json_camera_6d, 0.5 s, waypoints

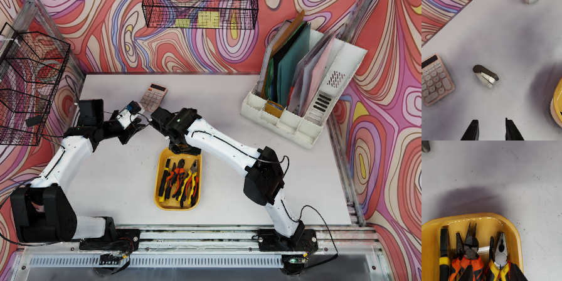R -74 24 884, 4 22 98, 99 15 -8, 33. L -251 -60 903, 59 -20 78, 57 79 -23, 23. Camera 933, 0 -47 -88
{"right": {"position": [-0.074, 0.024, 0.884], "rotation": [0.167, -0.964, 0.206, 0.985, 0.154, -0.078], "gripper": 0.033}, "left": {"position": [-0.251, -0.060, 0.903], "rotation": [0.568, -0.580, -0.584, 0.570, 0.789, -0.229], "gripper": 0.023}}

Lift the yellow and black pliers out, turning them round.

{"right": {"position": [-0.080, 0.055, 0.872], "rotation": [0.219, -0.916, 0.336, 0.974, 0.184, -0.133], "gripper": 0.032}, "left": {"position": [-0.246, -0.078, 0.906], "rotation": [0.580, -0.467, -0.668, 0.519, 0.843, -0.139], "gripper": 0.024}}
